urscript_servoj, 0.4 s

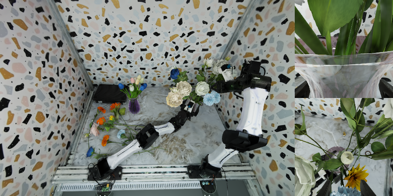R joints -19 99 129 -84 -26 -23, 376 -363 378, 65 24 -72, 25 -96 -10, 40. L joints -61 168 137 44 -19 4, 430 -306 150, 76 -62 21, -63 -78 -1, 93. Camera -130 61 881, 64 -2 -76, -2 -100 1
servoj([-0.3381, 1.7317, 2.2590, -1.4644, -0.4609, -0.3989]) # right
rq_move(145) # right
servoj([-1.0593, 2.9351, 2.3965, 0.7655, -0.3323, 0.0755]) # left
rq_move(1) # left

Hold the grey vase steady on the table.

servoj([-1.0593, 2.9340, 2.3942, 0.7665, -0.3273, 0.0751]) # left
rq_move(29) # left
